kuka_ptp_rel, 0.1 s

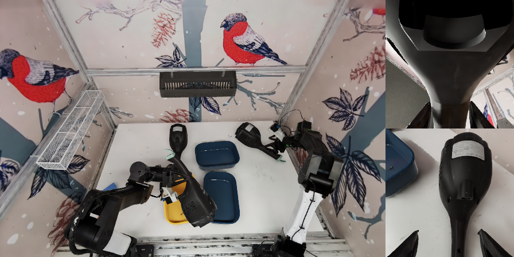R joints -23 129 107 -50 -47 -67, 504 -387 112, 47 59 -66, 78 -62 1, 72. L joints -17 87 29 77 78 117, 231 62 256, -11 -99 7, 71 -13 -69, 44. Camera -93 43 896, 67 0 -74, -1 -100 0

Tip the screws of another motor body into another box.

R: GRIP(72.6)
L: PTP_REL {A1 -0.03, A2 -0.03, A3 -0.02, A4 -0.10, A5 -0.03, A6 0.08}
L: GRIP(0.0)
